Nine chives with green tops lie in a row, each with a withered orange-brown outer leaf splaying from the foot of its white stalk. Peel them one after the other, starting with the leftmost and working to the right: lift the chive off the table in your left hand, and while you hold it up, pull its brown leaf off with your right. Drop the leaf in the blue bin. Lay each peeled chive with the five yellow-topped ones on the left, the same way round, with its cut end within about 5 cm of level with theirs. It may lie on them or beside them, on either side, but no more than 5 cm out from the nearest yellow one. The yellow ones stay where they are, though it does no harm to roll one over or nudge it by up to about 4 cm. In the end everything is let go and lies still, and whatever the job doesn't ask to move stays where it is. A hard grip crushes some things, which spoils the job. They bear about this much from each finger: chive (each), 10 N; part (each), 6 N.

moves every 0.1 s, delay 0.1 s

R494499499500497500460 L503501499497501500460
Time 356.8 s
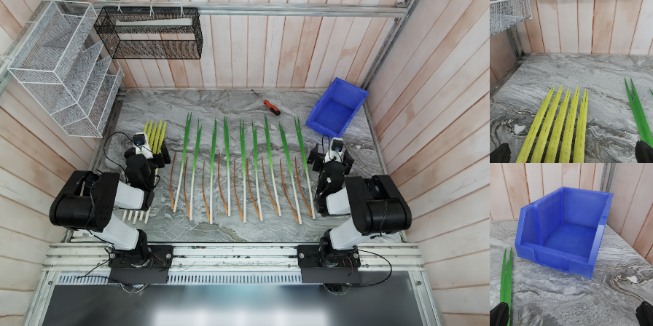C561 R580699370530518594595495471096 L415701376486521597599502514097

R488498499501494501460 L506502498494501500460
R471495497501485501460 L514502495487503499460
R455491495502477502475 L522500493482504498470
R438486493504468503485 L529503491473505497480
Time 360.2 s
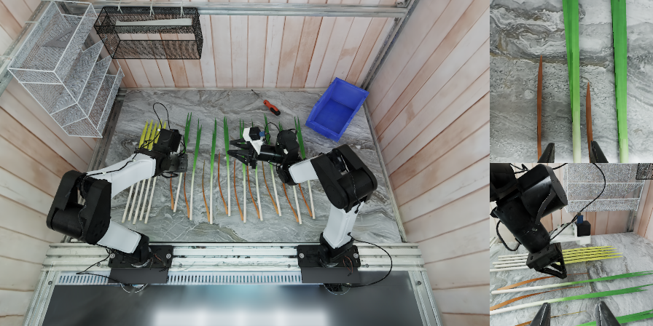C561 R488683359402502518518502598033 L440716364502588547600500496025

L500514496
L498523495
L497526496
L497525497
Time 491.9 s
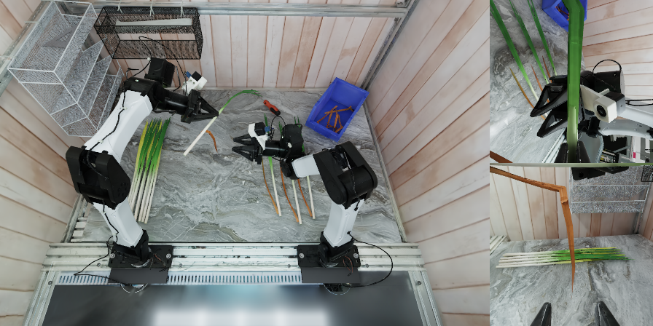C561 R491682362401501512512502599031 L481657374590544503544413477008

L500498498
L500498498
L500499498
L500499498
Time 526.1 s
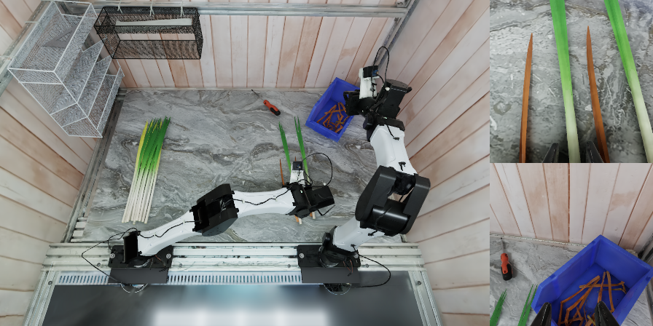C561 R590662402485540590599501516031 L548724347506568573600493498022

L497505499
L498505499
L498505499
L498504499
L499504499
L499504499
L499504499
L499504499
L499504499
L499504499
L499504499
L499504499499500501486
L499504500499500501486
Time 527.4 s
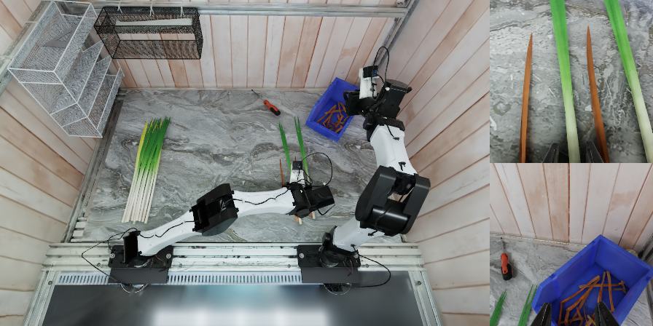C561 R590662402485540590599501516031 L548724347505568573600494498015

L499505499499500501494
L498504499
L498504499
L498504499
R496501499500498501500 L498499499499500500500
R492502497500497501500 L498494499
R480504492501492502500 L499481499498502497500
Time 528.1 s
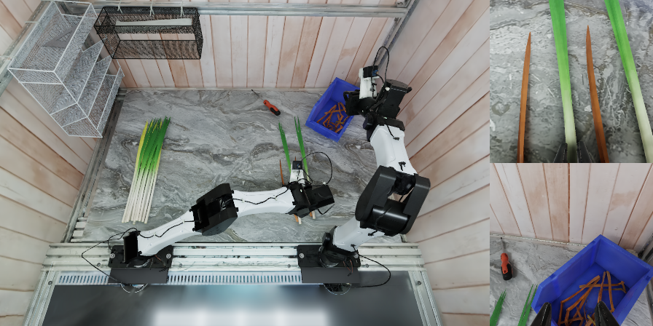C561 R590663402485540590599501516031 L548724347506568573600493498009

R470505487503488503500 L499468499498504494500
R453502481506482504500 L498446499497506489500
R440495478510477505500 L500424500498507484500
R428491475512473506500 L497401505499509476500
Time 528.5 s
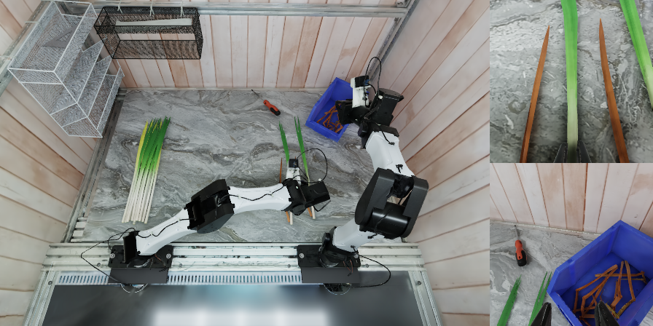C561 R579671396472542587596506527031 L542722346507575566600494496008

R423491473514470507500 L495385509501510468500
R421493472514469508500 L482387514501512464500
R422495470514468509500 L475395518502512462500
R422494470513469509500 L467410520502513462500
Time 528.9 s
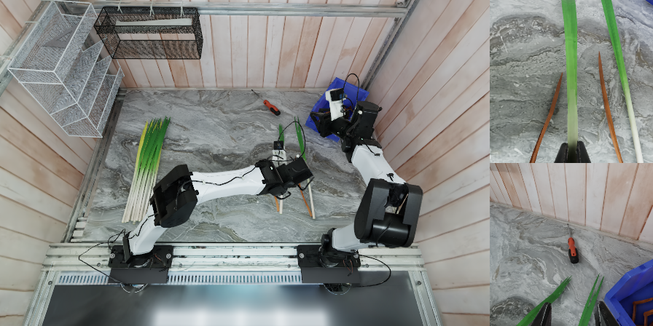C561 R555675388446533577583510554031 L530699350528577557595471492008

R423493469513469509500 L465418520503514463500
R423493468513469510500 L464421520504515463500
R425497468512469510500 L464419519505516462500
R426503468510469511500 L462418518506517462500
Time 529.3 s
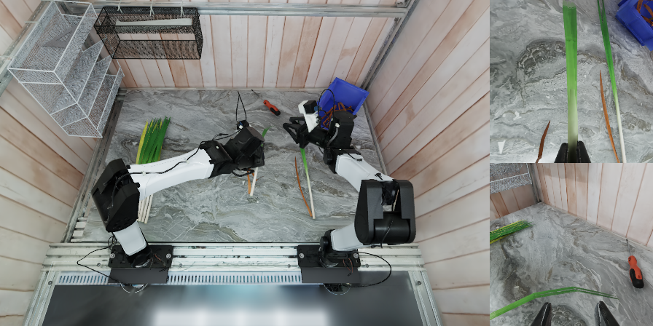C561 R531677378422521559562509578031 L509687358550572547584446492008

R427505467509470510500 L460418517507517463500
R428503467510470510500 L459421515508518464500
R430502467510471511500 L459423512509518466500
R440500471509475510500 L467430507510518470500
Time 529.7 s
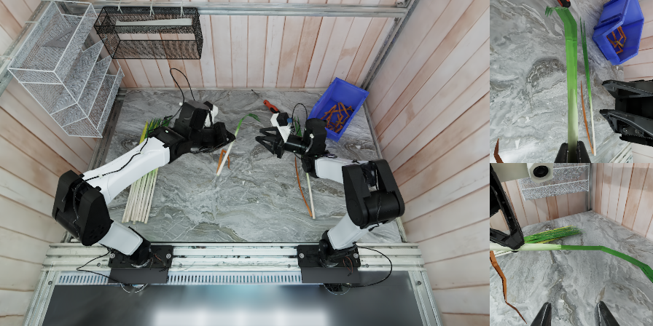C561 R506682368406512533534508594031 L487674368572557540564423495008

R450497476509478509500 L474434502512518473500
R465488485509484508500 L488442497513516479500
R475486492508489507500 L497446495515514484500
R486489495505493505500 L506452495516511489500
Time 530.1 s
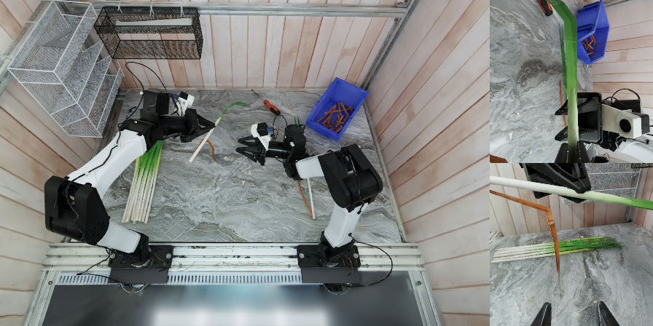C561 R493684362401505516516504599031 L476667370584543532546412496008

R492493498502496503500 L509457497517509492500
R495495499501497502500 L508459500517506494500
R496496500 L507461502517504496500
R496497500 L506462504518503496500
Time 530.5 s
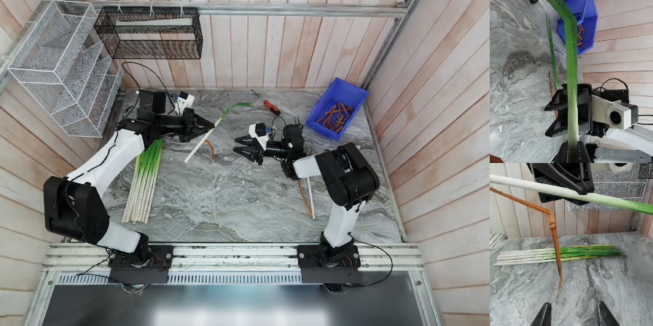C561 R492683362401503514514501599031 L477665368588539527542410494008

R496497500 L506463504517502497500
R496498500 L506467503516502497500
R497499500 L504473502513501497500
L503481501510501498500
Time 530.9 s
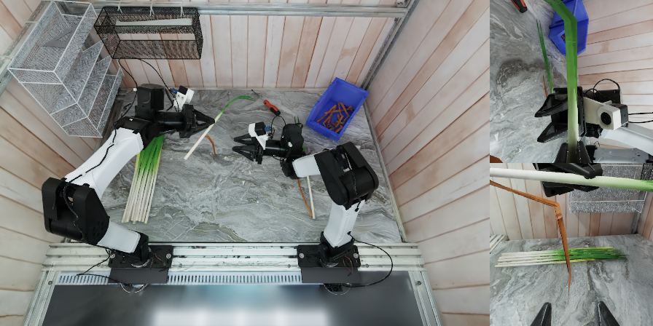C561 R491682362401502512512501599031 L478659370589534530540410484008

L503489500506501499500
L502497500
hold
hold
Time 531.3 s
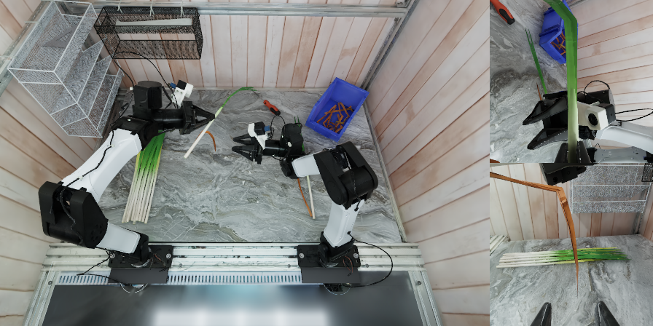C561 R491682362401502512512502599031 L478655370590531531539410478008

L500502500
L500502500
L500502500
L500502500
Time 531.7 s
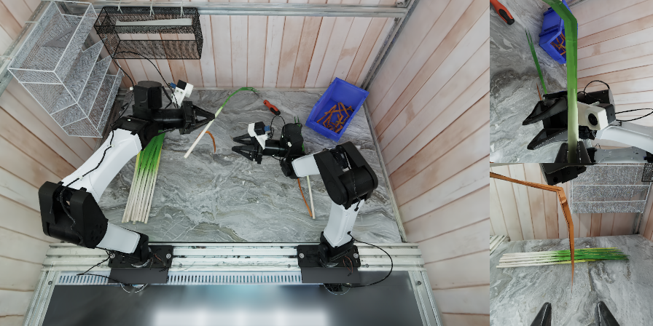C561 R491682362401502512512502599031 L478655370590531531539410478008

L500502500
L500502500
L500502500
L500502500
L500502500
L499502500
L500502500
L499502501
R494501500
R487501501 L500502500
R470502502
R457503505
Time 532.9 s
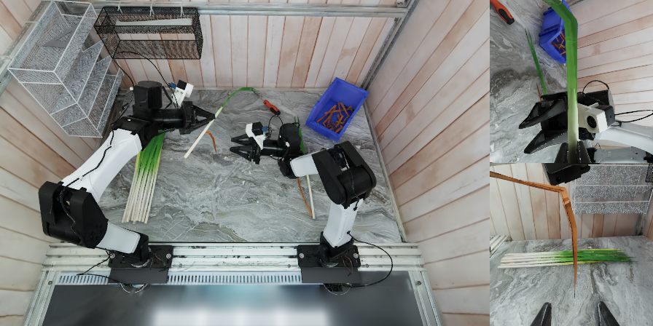C561 R487682361400501509509501600031 L478655370590531531539410478008

R452504507
R454506509498504499500
R468506510498505499500
R480505511498506499500
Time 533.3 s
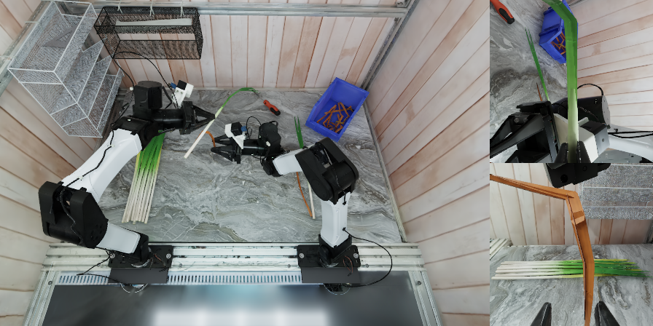C561 R470683361400501507507500600031 L478655369590532531539410479008

R492504509498505499500
R498502508498504499500
R500502506498503499500
R501502505498503499500
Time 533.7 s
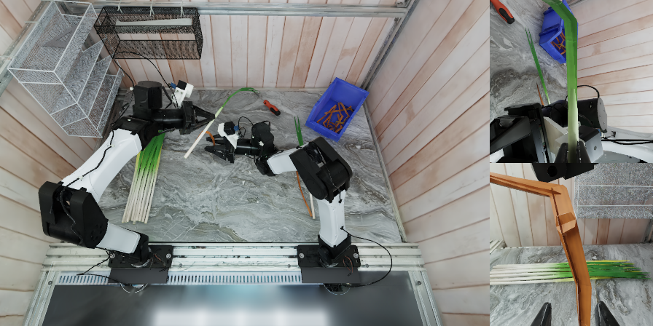C561 R468683363400501509509500600031 L478655369590532531539410479008

R501502504
R501501504
R501501503
hold
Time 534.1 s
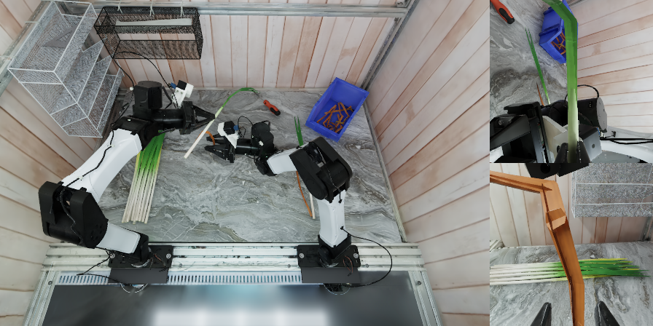C561 R468684364401502511511502599031 L478655369590532531539410479008

hold
hold
hold
hold
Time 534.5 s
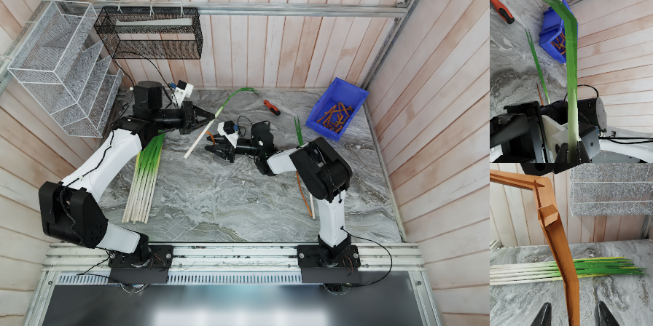C561 R468684364401502512512502599031 L478655369590532531539410479008

R500499500501500500475
R500499500501500500475
R500499500501500500489
hold
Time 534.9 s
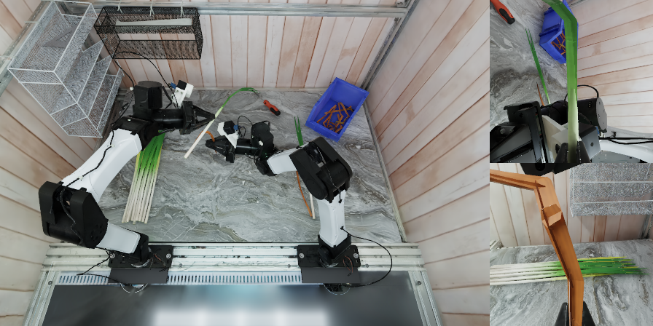C561 R468684364401502512512502599004 L478656370590532531539410479008

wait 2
R501498501500501500500
R502498503500502500500
R506497509500506500500
R509496514500510500500
R515493520500515500500 L497500499
R520490525500519500500 L494500497
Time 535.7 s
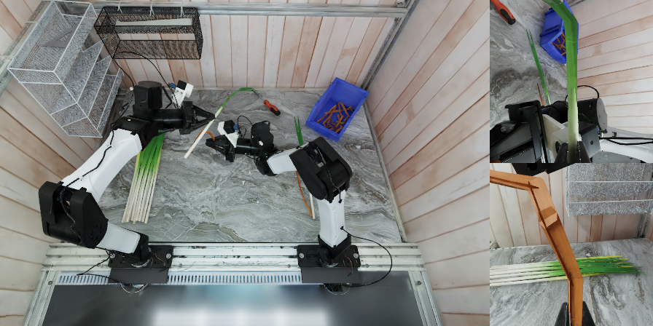C561 R469684366401503517517502599004 L478656370589532531539410479008

R530484531501525500500 L486502494500499502500
R536480535501529500500 L479502491501499504500
R544474535501533501500 L468504491503496509500
R550469536501535501500 L461504490505495514500
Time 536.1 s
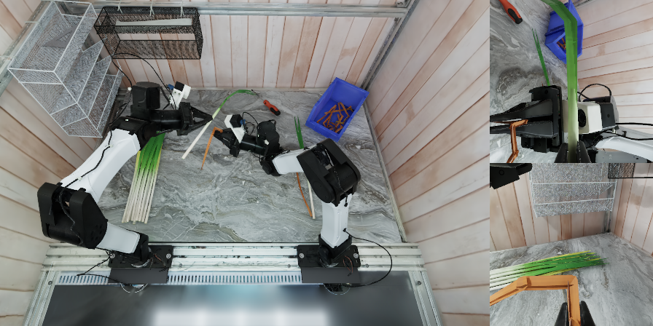C561 R478680375409504541541502591004 L474657369587535533543412481008

R563468538500536500500 L455507491507492520500
R572467541499535499500 L450510493508490525500
R580470542497533498500 L444510496510488530500
R582474540496530497500 L440509497511488534500
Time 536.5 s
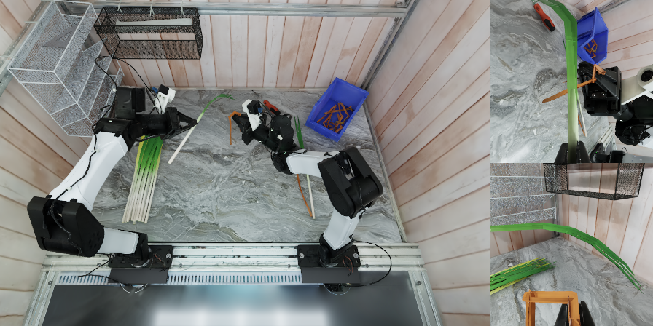C561 R498669388429503570570501571004 L460662368575550543561423482008

R580477537494527497500 L437510497511487536500
R578475535495524497500 L436511498511486537500
R577471535495522497500 L434514498511486537500
R578469534496521497500 L433518497510485537500
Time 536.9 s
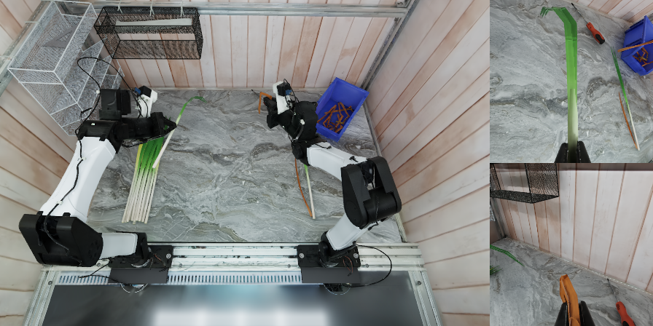C561 R525663401452511587588502548004 L443664369549565558585450484008

R578473533495521497500 L431527494508485537500
R577477531495520497500 L431531494508485536500
R577484531494519498500 L438540492508488530500
R578490533493519498500 L445546489509491523500
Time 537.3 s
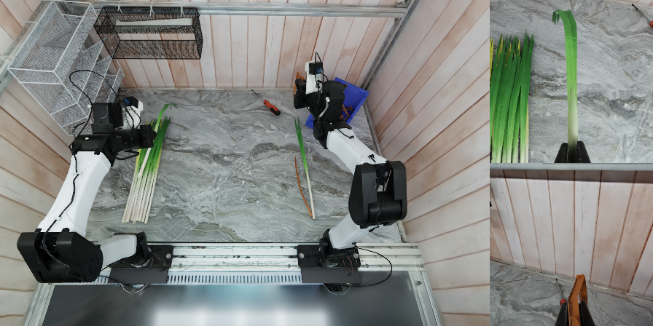C561 R552653411474514595597502526004 L424677365519573566598480494008

R578501536490519498500 L459552484508495515500
R578509537489519498500 L471552482508498510500
R574510534489518498500 L484548482509500507500
R571509532490517499500 L491544482509501505500
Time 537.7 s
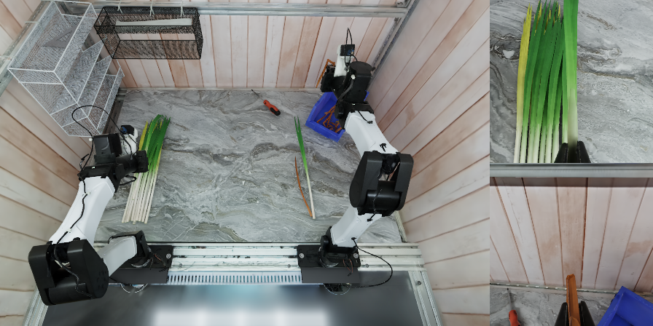C561 R579652423496523597600502504004 L414700355508575565600490499008

R563507527491515499500 L495537486510501504500
R556506524492513499500 L496531491510501503500
R544507518493510499500 L496523498509501502500
R536506515494509499500 L496517502509501502500
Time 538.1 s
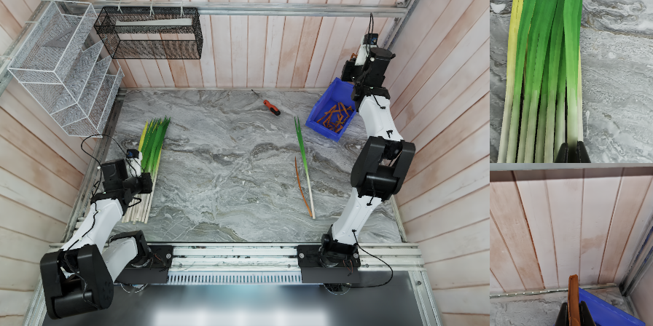C561 R599653432511530595599501488004 L413716346507575566600492499008

R525506510496506499500 L496508507508501502500
R518504508497504499500 L497505507507501502500
R511503504 L497499507506500501500
R507500503 L497497506505500501500
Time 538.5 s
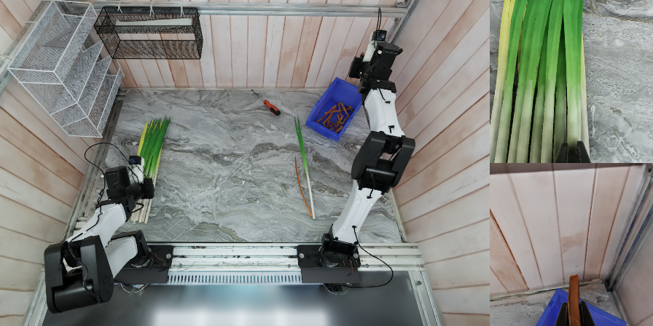C561 R605655434516535592599501483004 L413720347507572569600493498008

R504499502 L497496505504500501500
R504498503 L497498503503500501500
R504497503 L498498502
R503496503 L498499501
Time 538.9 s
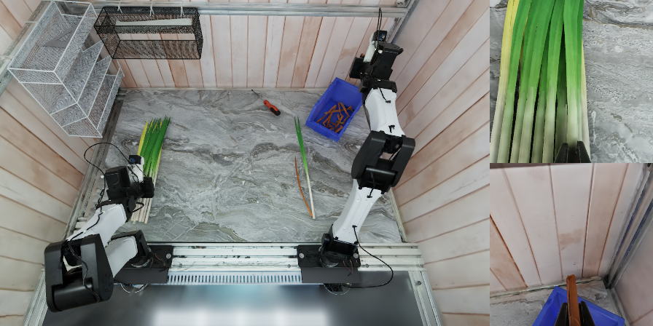C561 R605655434516536592599501483004 L413719348507570571600493497008

R503497503
R502497502
R502497502
R501497501
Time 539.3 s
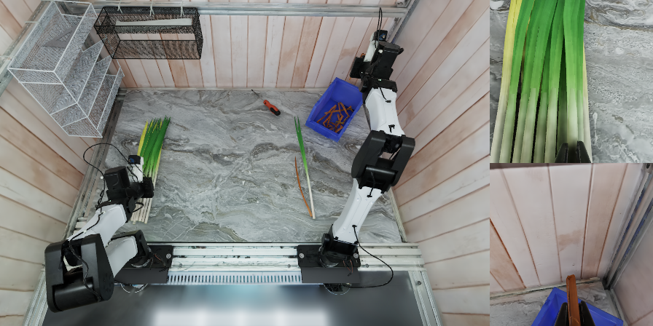C561 R606655434516536592598500483004 L413719348506570571600493497008

R501496501
R500497501
R500498501
hold
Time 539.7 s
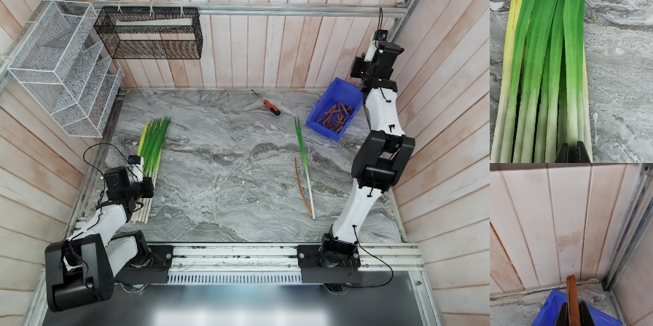C561 R606655434516535592598500483004 L413719348506570571600494497008

hold
hold
hold
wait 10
R500509499497501501500 L500500500500500499514
